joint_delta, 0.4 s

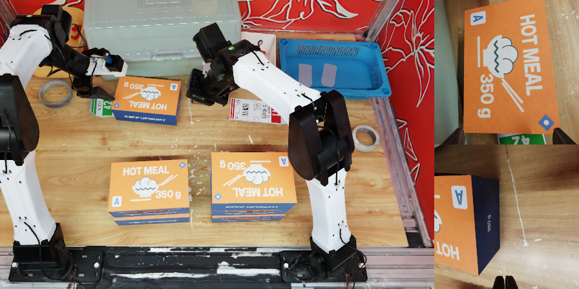R joints 33 122 105 -51 -13 43, 400 2 100, 19 39 -90, -8 -91 -41, 0. L joints 2 121 103 -65 37 102, 434 216 112, 10 -59 -80, -97 13 -22, 70. Camera -128 -16 852, 47 -4 -88, -1 -100 5

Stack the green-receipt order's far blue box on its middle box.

R509535544521534472500 L524538531468491513500
